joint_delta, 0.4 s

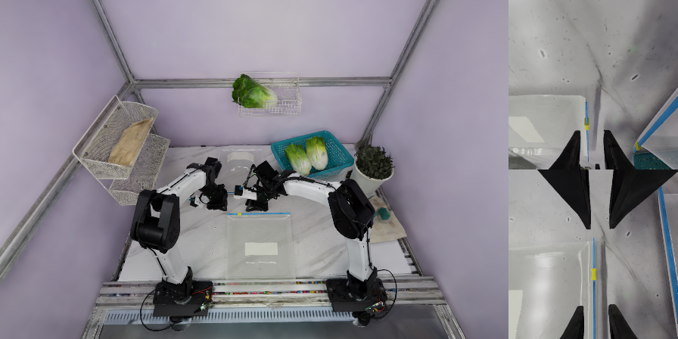R joints 42 116 86 -33 -26 -42, 302 75 86, -1 60 -80, 100 0 -1, 22. L joints -14 99 71 -56 16 -106, 307 177 80, 0 -29 -96, 100 1 0, 21. Camera -162 52 874, 65 0 -76, -1 -100 -1

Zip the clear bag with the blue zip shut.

R500503504502498501499 L499500495500497498501
